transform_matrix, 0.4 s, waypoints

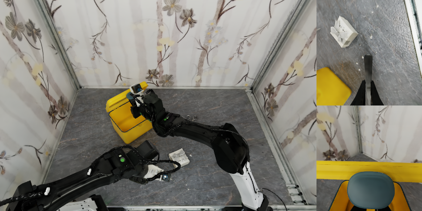R 445 189 227, 74 63 -22, 65 -76 -1, 12. L 149 105 121, 25 -31 -92, -89 29 -34, 9. Camera -137 79 879, 64 -1 -77, -1 -100 1
right matrix: 0.172 0.648 0.742 0.445 0.137 -0.762 0.633 0.189 0.976 -0.007 -0.219 0.227; gripper: 0.012
left matrix: -0.370 -0.895 0.251 0.149 -0.906 0.287 -0.312 0.105 0.208 -0.343 -0.916 0.121; gripper: 0.009

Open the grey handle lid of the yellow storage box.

right matrix: 0.176 0.650 0.740 0.459 0.150 -0.760 0.632 0.201 0.973 0.000 -0.231 0.233
left matrix: -0.369 -0.894 0.253 0.150 -0.907 0.287 -0.309 0.106 0.204 -0.343 -0.917 0.122; gripper: 0.004
